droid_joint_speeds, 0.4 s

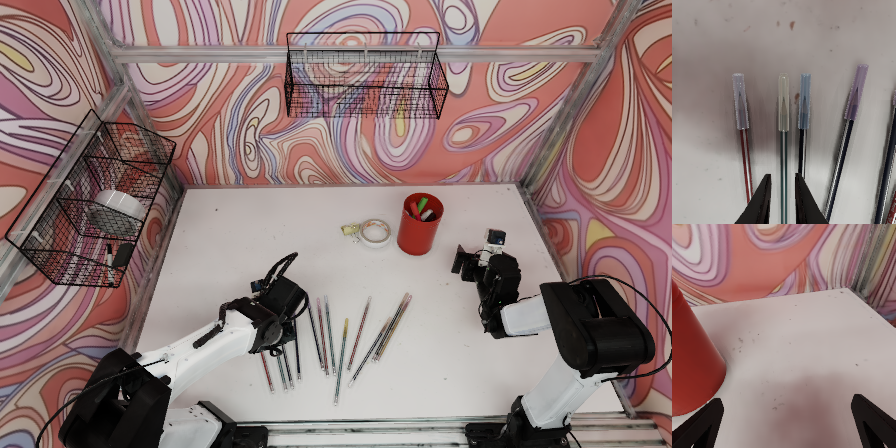R joints 4 100 26 56 12 4, 420 -310 92, 94 -14 -30, -15 -99 -1, 92. L joints -33 75 38 -39 -16 -49, 222 212 49, 33 10 -94, 31 -95 0, 19. Camera -117 64 875, 63 -1 -78, -1 -100 0

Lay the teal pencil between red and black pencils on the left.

[0.00, 0.00, 0.00, 0.00, 0.00, 0.00, 0.00, 0.00, 0.03, 0.01, 0.02, 0.00, 0.00, 0.81]
